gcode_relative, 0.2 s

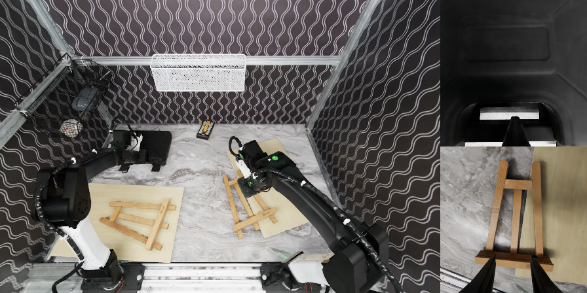R 260 -167 160, 23 11 -97, 43 -90 0, 40. L 474 317 58, 56 -1 -83, -3 -100 0, 0. Camera -56 -62 800, 63 0 -78, 0 -100 0

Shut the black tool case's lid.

T1 G91 G1 X0.0 Y0.0 Z0.0 A0.0 B0.0 C0.0 S39.9
T2 G91 G1 X-5.3 Y-0.8 Z13.1 A0.0 B0.7 C-0.5 S0.0
